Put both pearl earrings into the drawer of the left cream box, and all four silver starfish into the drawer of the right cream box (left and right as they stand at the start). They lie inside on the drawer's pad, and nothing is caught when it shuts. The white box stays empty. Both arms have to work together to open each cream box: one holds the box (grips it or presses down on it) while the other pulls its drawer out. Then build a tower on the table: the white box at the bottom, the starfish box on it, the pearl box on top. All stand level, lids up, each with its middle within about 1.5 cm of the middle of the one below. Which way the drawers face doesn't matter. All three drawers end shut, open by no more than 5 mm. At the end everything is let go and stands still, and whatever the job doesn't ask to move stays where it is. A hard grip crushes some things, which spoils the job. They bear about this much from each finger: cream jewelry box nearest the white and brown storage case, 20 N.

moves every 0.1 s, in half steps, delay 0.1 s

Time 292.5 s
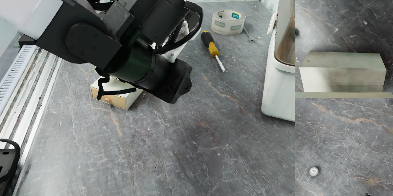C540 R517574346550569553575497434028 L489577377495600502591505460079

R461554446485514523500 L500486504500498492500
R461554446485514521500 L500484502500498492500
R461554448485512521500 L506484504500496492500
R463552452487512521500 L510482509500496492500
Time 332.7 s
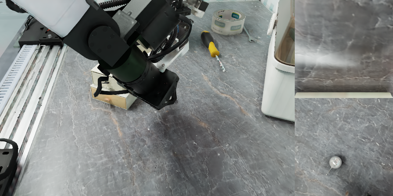C540 R511587353540581544575499434030 L518593432499600501546502411079

R488496501504494498500
R488494501504494498500
R488496501504494498500
R490496501
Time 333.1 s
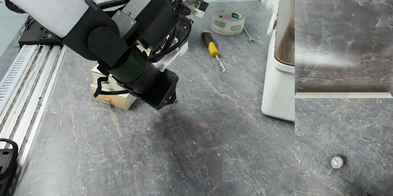C540 R511587353540580545576499435030 L518593432499600501546502411079

R494498502
hold
hold
hold
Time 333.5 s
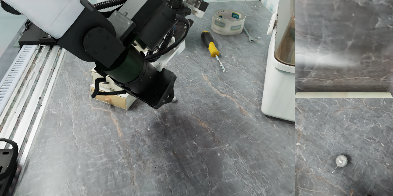C540 R510586354540579546577499436030 L518593432499600501546502411079

hold
R515508515
R526516530
R534520540
R538516542
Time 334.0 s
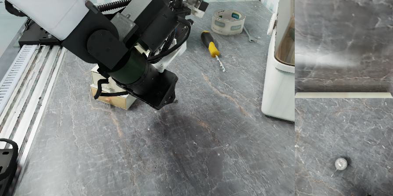C540 R511588355539580546577499436030 L518593432499600501546502411079

R528504534
R522506527
R519512521
R517520521
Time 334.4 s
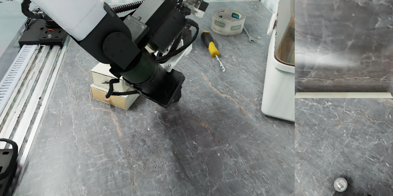C540 R514590358539579547578499437030 L518593432499600501546502411079

R517518521
R519516521
R519514521502506498500
R519514519502506498500
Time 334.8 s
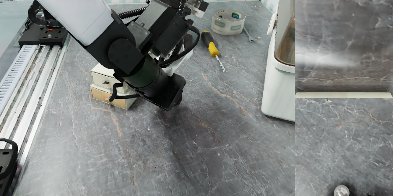C540 R515593359538580547578499437030 L518593432499600501546502411079

R515510517
R513506515
R511504513
R509504513
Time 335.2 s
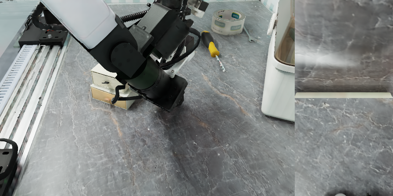C540 R516594360539579547577500436030 L518593432499600501546502411079

R509506513
R507506510
R508504508
R506502504
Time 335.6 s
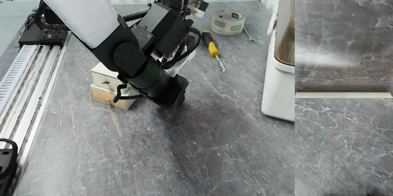C540 R517595361540579547576499436030 L518593432499600501546502411079

hold
hold
hold
hold
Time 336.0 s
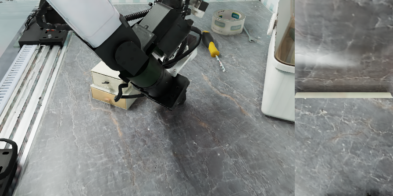C540 R517595362540579546576499435030 L518593432499600501546502411079

R498500500498498500478
R498500500498498500478
R498500500500498500490
hold
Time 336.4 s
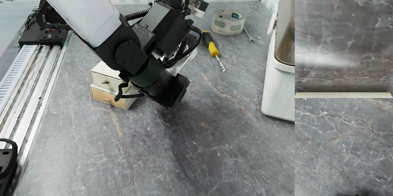C540 R518595362541579546576499435012 L518593432499600501546502411079

hold
hold
R498502498498500500504
hold
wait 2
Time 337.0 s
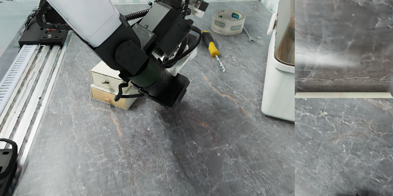C540 R518595362541579546576499435012 L518593432499600501546502411079

hold
R498476498
R498452498
R498426500
R502406502
R504408538502506498500
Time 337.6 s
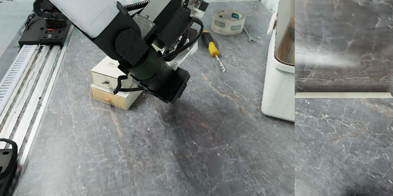C540 R517589362540579546576499435012 L518593432499600501546502411079

R502420570500512502500
R489444585498518504500
R483466579498524508500
R481492557495528510500
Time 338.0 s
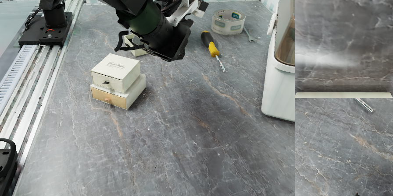C540 R517573378544576548575498434012 L518593432499600501546502411079

R477506549493532510500
R475504553496532506500
R473500556498532504500
R472500558500532502500
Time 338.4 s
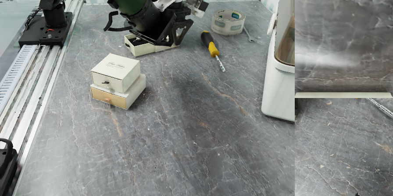C540 R511573389545579542570498428012 L518593432499600501546502411079

R472500558500534502500
R475502557500532502500
R475506557500532502500
R477510557500532502500
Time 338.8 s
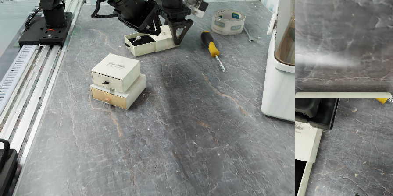C540 R505573401548579538563498423012 L518593432499600501546502411079

R477512555498532500500
R477518557498532500500
R481522553498532500500
R485524545496530500500
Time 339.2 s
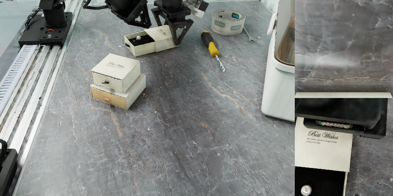C540 R499575415552579533555499416012 L518593432499600501546502411079

R492520526496526500500
R502530500496520500500
R509534483496516498500
R513538479496512498500
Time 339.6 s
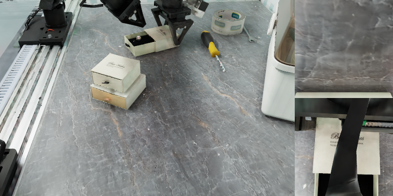C540 R497578420554579530549500413012 L518593432499600501546502411079

R513544479496510498500
R513544481496510498500
R513538485498508498500
R515534487500508498500
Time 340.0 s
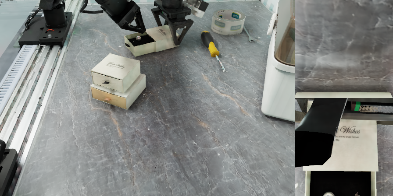C540 R496582419554580528548498412012 L518593432499600501546502411079

R513532487500508498500
R513534487500508498500
R513530489498508498500
R513526487498508498500
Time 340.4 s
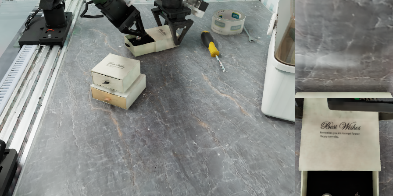C540 R496585419554579528548499412012 L518593432499600501546502411079

R513520489498508498500
R513516489500508498514
R513514487498508498510
R513516487498508498506
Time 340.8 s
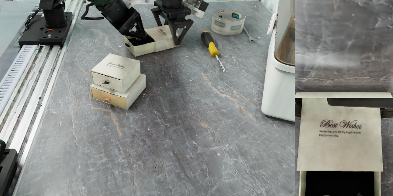C540 R496586419554579528548499412023 L518593432499600501546502411079

R511514487498506498500
R511512489
R508506492
R506500498
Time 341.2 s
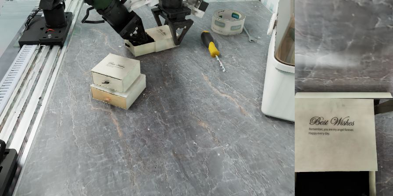C540 R497588417555579526546497411022 L518593432499600501546502411079

hold
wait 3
R498474500
R496450500
R494426498
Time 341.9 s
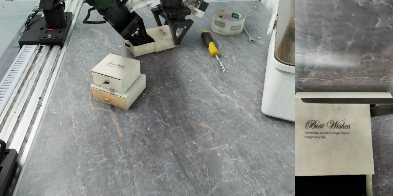C540 R498588416555579525545497411022 L518593432499600501546502411079

R494400502
R472420498509500490506
R446448491515500481506
R449468489513500481500
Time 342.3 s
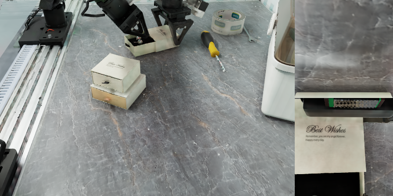C540 R497583415557579524544495410026 L518593432499600501546502411079

R440488496515498481500
R451484507521500479500
R456480503523502477500
R469464510523502481500
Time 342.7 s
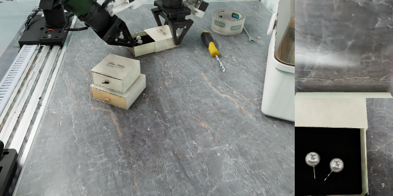C540 R488588411563574525545492411027 L518593432499600501546502411079

R477470515521500487500
R489474515519502491500
R491480512516502493500
R487484511512500495500
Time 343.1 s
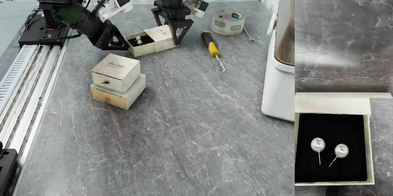C540 R485589411567568528544493411027 L518593432499600501546502411079

R485490511510498495500
R485492511508498494500
R485498509508498496500
R486502507506498496500
